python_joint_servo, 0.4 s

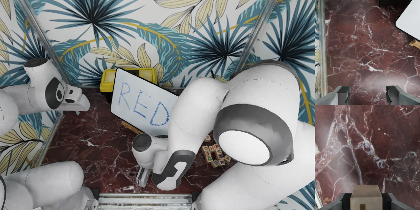R joints 20 7 36 -165 -31 165 59, 154 -17 75, 2 -8 -100, 95 -31 5, 29. L joints 17 -33 -10 -163 -6 131 59, 329 354 263, 0 0 -100, 0 -100 0, 44. Camera -102 -45 882, 62 0 -79, 2 -100 2
right.servo_j([0.344, 0.121, 0.630, -2.874, -0.544, 2.877, 1.032])
right.gripper.move(0.029)
left.servo_j([0.301, -0.574, -0.166, -2.851, -0.113, 2.284, 1.022])
left.gripper.move(0.044)

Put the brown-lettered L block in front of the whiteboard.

right.servo_j([0.720, 0.384, 0.135, -2.739, -1.114, 3.086, 1.436])
right.gripper.move(0.000)
left.gripper.move(0.043)
